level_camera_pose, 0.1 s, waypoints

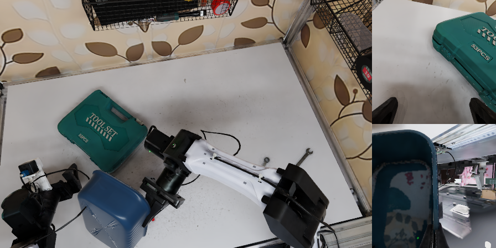R -87 610 15, -53 25 -81, 82 -8 -56, 3. L -373 722 151, -13 53 84, 96 -16 25, 94. Camera 774, 1 92 40, 100 -1 0
R478653254447525419582492444003 L407680288487553584596484525094

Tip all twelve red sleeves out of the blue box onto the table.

R478653253447525419582492444001
